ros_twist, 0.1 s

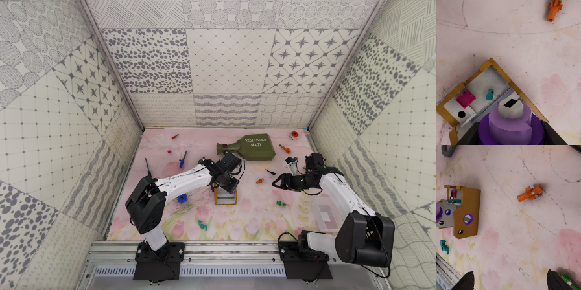R 250 -227 127, 25 60 -76, 16 -80 -57, 65. L 260 2 116, 25 -33 -91, -63 -77 10, 54. Camera -128 62 882, 63 0 -77, 0 -100 0

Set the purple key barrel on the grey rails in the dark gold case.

right_twist: {linear: {x: 0.000, y: 0.000, z: 0.000}, angular: {x: 0.00, y: 0.00, z: 0.00}}
right_gripper: {position: 0.065}
left_twist: {linear: {x: -0.032, y: -0.002, z: -0.021}, angular: {x: 0.35, y: -0.29, z: -0.52}}
left_gripper: {position: 0.013}
